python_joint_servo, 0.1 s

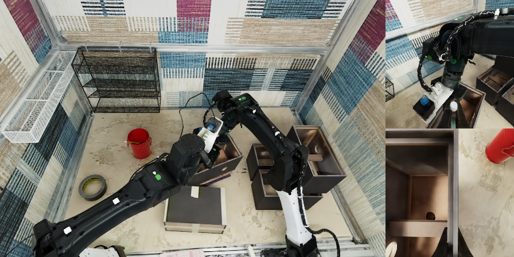R joints 27 129 135 -84 -30 -83, 383 -19 180, -8 52 -85, 93 34 13, 9. L joints -57 75 74 -15 -20 3, 284 -15 357, 78 -57 -26, -61 -78 -14, 4. Camera -118 92 888, 64 -7 -77, -7 -100 3
right.servo_j([0.467, 2.250, 2.353, -1.465, -0.516, -1.444])
right.gripper.move(0.009)
left.servo_j([-0.992, 1.308, 1.294, -0.253, -0.352, 0.057])
left.gripper.move(0.004)

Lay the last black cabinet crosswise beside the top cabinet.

right.servo_j([0.467, 2.250, 2.353, -1.465, -0.518, -1.444])
right.gripper.move(0.000)
left.servo_j([-0.968, 1.322, 1.194, -0.121, -0.347, 0.043])
left.gripper.move(0.000)
